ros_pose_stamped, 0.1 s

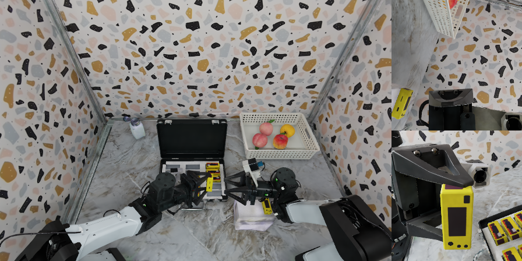R 239 -63 187, 9 100 -1, 93 -9 -36, 59. L 250 12 193, 53 -81 -25, 36 -5 93, 60. Camera -126 47 873, 67 0 -74, 1 -100 0
right_pose: {position: {x: 0.2390, y: -0.0626, z: 0.1868}, orientation: {x: -0.605, y: -0.374, z: -0.423, w: 0.562}}
right_gripper: {position: 0.0589}
left_pose: {position: {x: 0.2503, y: 0.0124, z: 0.1927}, orientation: {x: 0.720, y: 0.327, z: 0.093, w: 0.606}}
left_gripper: {position: 0.0595}

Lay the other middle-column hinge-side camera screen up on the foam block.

right_pose: {position: {x: 0.2387, y: -0.0618, z: 0.1908}, orientation: {x: -0.596, y: -0.377, z: -0.429, w: 0.563}}
right_gripper: {position: 0.0596}
left_pose: {position: {x: 0.2485, y: 0.0112, z: 0.1968}, orientation: {x: 0.716, y: 0.326, z: 0.093, w: 0.611}}
left_gripper: {position: 0.0466}
